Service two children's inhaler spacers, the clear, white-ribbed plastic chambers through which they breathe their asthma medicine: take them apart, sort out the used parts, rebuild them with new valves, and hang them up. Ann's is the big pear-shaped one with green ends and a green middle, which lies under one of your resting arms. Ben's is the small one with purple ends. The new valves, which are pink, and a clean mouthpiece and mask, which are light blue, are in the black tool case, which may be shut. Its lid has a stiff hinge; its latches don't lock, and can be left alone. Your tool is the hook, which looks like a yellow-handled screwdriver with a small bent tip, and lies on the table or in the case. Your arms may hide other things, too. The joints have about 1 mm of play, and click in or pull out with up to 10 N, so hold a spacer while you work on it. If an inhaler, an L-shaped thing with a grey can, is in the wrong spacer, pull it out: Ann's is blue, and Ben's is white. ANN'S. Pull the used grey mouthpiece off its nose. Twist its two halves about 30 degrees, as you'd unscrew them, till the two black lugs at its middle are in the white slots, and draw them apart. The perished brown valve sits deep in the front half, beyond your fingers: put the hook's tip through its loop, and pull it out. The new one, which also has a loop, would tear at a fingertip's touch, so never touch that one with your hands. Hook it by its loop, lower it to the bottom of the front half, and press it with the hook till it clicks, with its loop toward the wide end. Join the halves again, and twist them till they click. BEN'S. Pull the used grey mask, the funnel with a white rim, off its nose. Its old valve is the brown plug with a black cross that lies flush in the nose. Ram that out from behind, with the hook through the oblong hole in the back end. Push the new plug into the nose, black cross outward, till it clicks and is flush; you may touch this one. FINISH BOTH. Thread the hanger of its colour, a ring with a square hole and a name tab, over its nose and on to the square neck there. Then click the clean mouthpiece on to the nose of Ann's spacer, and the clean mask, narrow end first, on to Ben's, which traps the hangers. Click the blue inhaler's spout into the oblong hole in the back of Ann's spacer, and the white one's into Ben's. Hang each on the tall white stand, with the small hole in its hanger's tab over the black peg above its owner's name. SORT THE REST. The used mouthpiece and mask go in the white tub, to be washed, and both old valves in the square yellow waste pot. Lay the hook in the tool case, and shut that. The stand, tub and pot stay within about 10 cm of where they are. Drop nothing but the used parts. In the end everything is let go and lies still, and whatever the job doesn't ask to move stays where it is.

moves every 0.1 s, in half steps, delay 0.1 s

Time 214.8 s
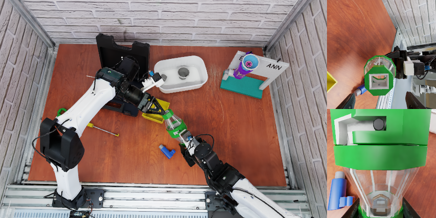C570 R524712293458564564580493560044 L499680315582547468529417452066

L501502504
L501504504
L501502504
L501502504
L501502504
L501502504
L500504502
L500506502
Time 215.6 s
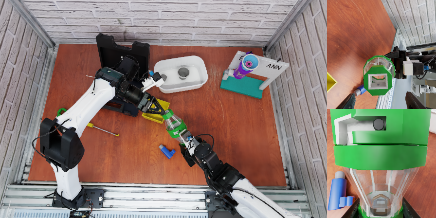C570 R524712293458564564580493560044 L499680315582547468529417452066

L500506502
L500506502
L508512499
L515516497
L524522492
L527528487
L529528483494500501500
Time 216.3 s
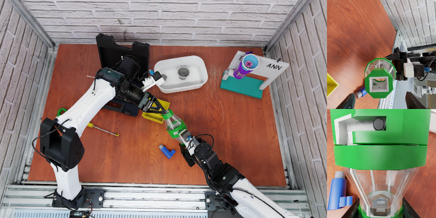C570 R524712293458564564580493560044 L500681315583547469528418451066

L529524485
L524518488
L523516488
L521516485
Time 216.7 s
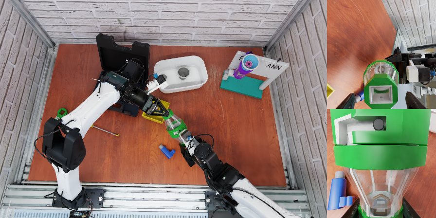C570 R524712293458565564580493560044 L504684314583546469528417452066

L521516485
L519514485
L514508488
L510506490
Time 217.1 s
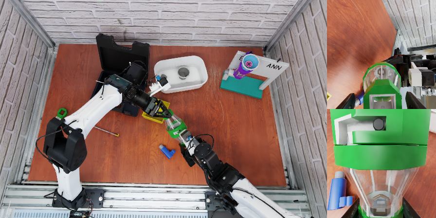C570 R524712293458565564580493560044 L506685313583546468528416453066

L508504491
L506504491
L504504489
L504504489
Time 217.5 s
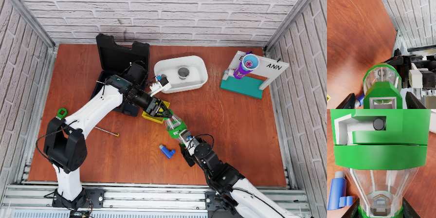C570 R524712293458565564580493560044 L506686313583546468528416453066

L504502491
L503496496
L500494500
L498494500
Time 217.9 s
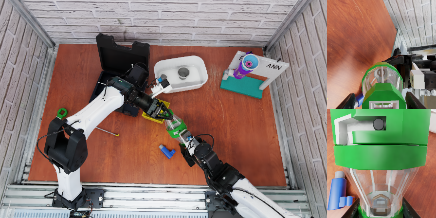C570 R524712293458565564580493560044 L507687312583546467529416454066

L498494500
L498496500
hold
hold
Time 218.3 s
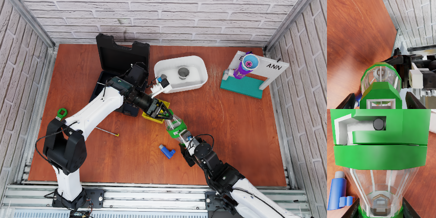C570 R524712293458565564580493560044 L507686312583546468529416453066

hold
hold
L500500500500500502460
L500502500500500502460
L500500500500500502460
